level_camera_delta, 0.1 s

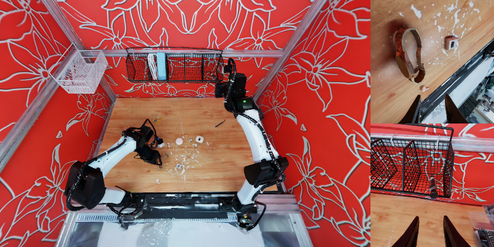R 189 500 541, -13 40 91, 99 0 14, 35. L -149 761 195, 46 84 -29, 79 -54 -31, 37. Camera 850, 1 86 51, 100 -1 0

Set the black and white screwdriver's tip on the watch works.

R500500500500500500501 L507503515515495528495
